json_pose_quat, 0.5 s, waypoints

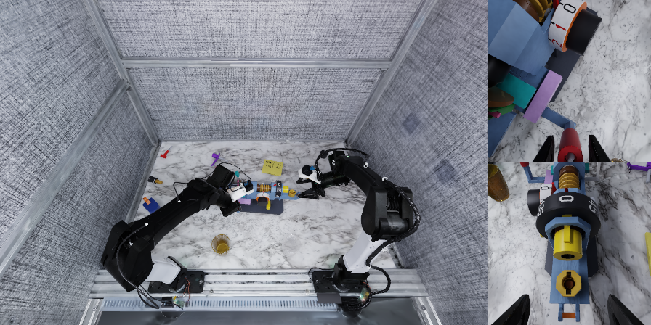R 324 -183 143, 3 80 -60, 100 -7 -4, 67. L 247 84 141, 21 -45 -87, -90 -43 1, 31. Camera -132 55 878, 63 0 -78, 0 -100 0
{"right": {"position": [0.324, -0.183, 0.143], "rotation": [0.319, -0.659, -0.603, -0.316], "gripper": 0.067}, "left": {"position": [0.247, 0.084, 0.141], "rotation": [0.141, 0.816, -0.516, 0.217], "gripper": 0.031}}

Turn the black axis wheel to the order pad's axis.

{"right": {"position": [0.332, -0.131, 0.157], "rotation": [0.420, -0.669, -0.540, -0.290], "gripper": 0.087}, "left": {"position": [0.241, 0.096, 0.162], "rotation": [0.141, 0.817, -0.515, 0.218]}}
